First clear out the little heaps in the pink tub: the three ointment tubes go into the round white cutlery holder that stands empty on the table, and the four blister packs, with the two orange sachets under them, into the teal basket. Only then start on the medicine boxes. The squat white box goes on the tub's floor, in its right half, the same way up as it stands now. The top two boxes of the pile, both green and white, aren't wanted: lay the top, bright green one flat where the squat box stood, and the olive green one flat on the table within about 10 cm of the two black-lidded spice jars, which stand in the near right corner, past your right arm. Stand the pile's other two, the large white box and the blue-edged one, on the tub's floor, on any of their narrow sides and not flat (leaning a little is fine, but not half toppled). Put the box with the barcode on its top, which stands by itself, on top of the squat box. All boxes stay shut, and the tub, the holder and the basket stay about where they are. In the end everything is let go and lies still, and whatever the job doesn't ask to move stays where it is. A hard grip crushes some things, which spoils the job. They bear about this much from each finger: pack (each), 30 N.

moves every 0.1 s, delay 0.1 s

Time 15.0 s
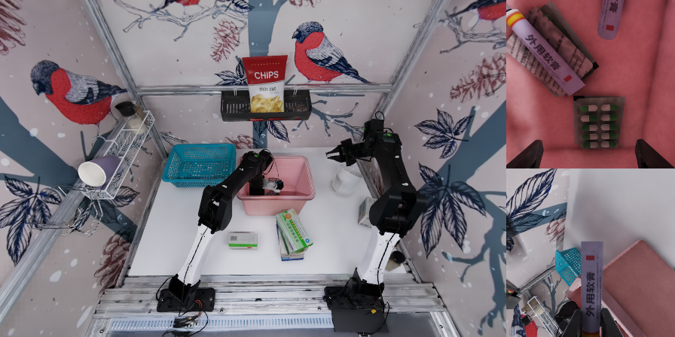C549 R583662407439565545524569432014 L506709384509600498498498400076

R529487509494520510500 L492516488491501501500
R529490509494520510500 L494511490493501500500
R530492510493520510500 L496507492494501500500
R530495511492520510500 L496507493494500500500
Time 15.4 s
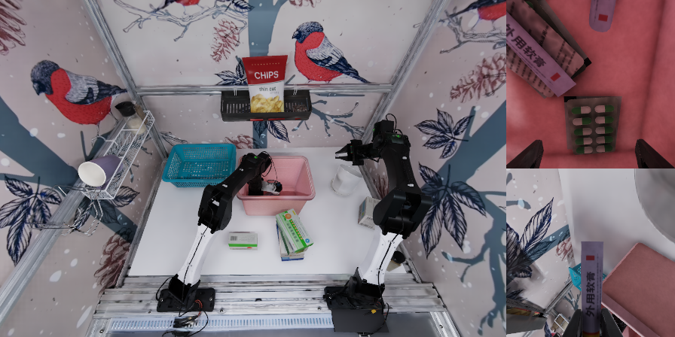C549 R592663407445567549502560420014 L504712382508600495498495400076

R530498511491520509500 L496505493495500500500
R528502510490521510500 L496505493495500499500
R527504508489521510500 L496505493495500500500
R526504508489521510500 L496504494495500500500
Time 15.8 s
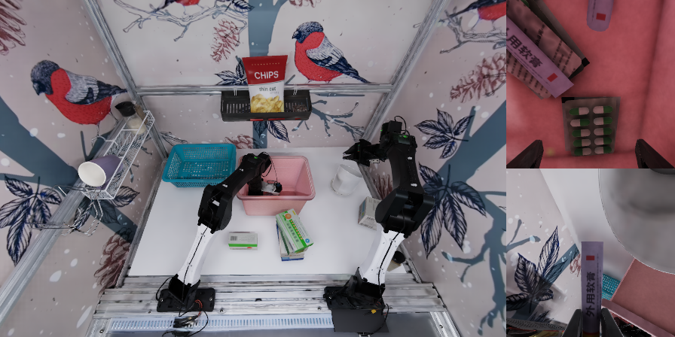C549 R601665408451570552479548415014 L504712382508599494498494400076

R526504509489520510500 L498503496497500500500
R518500508493514508500 L499502497
R515501506494513507500 L500500498
R513501505494513507500 L500499498
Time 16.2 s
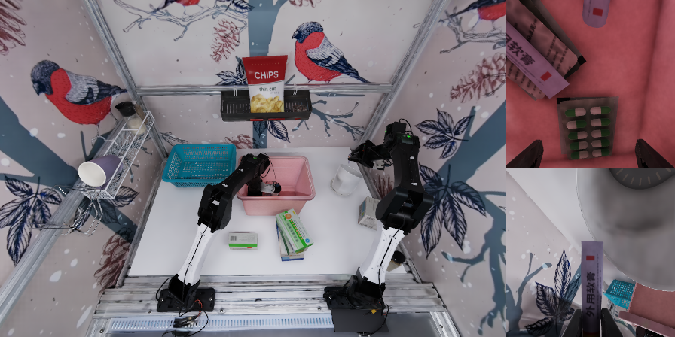C549 R608669409456574551459534415014 L504714381509599491498491400076

R512499506495512506500
R513500507496511506500
R512500507496510506500
R510499506497509505500
